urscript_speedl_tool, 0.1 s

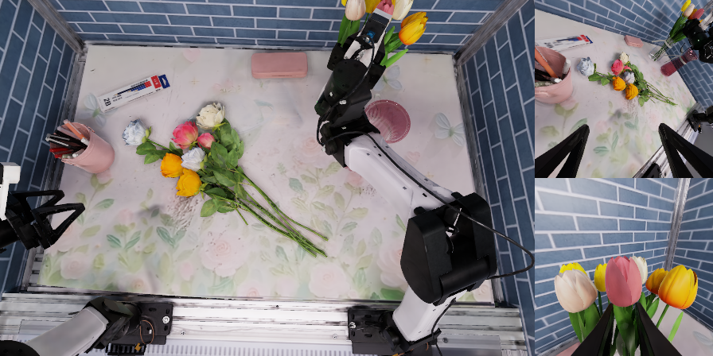R 211 474 422, 50 -5 87, 87 2 -50, 27. L -386 552 102, 61 54 57, 79 -49 -37, 92. Camera 747, 1 96 26, 100 -1 0

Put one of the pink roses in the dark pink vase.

speedl(in_tool([-0.004, 0.005, 0.002, 0.00, 0.02, 0.03]), a=5) # right
rq_move(178) # right
speedl(in_tool([0.000, 0.000, 0.000, 0.00, 0.00, 0.00]), a=5) # left
rq_move(0) # left
